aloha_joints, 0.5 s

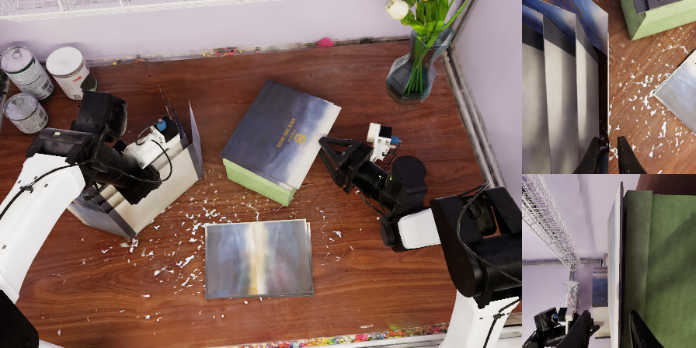R joints 11 118 40 72 -37 87, 435 -117 110, 67 74 -8, -5 -6 -100, 38. L joints -8 93 76 -56 11 34, 350 217 140, 24 -24 -94, -70 -71 0, 19. Camera 9 -6 874, 43 2 -90, 1 -100 -2
[-0.148, 1.630, 1.328, -0.971, 0.184, 0.592, 0.21, 0.189, 2.051, 0.705, 1.259, -0.642, 1.520, 0.40]

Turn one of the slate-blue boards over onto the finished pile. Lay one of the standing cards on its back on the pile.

[-0.148, 1.629, 1.328, -0.971, 0.186, 0.592, 0.00, 0.191, 2.051, 0.705, 1.261, -0.642, 1.520, 0.00]
